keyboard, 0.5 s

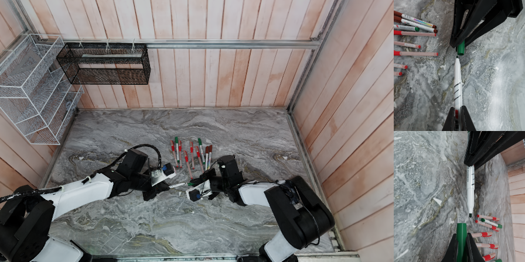R -8 816 412, -79 54 30, -22 -70 68, 11. L -114 798 385, 66 73 19, 29 -1 -96, 9. Camera 878, 0 77 64, 100 0 0

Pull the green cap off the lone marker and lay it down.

R> d9 r1 w4 e1 x11 L> x9
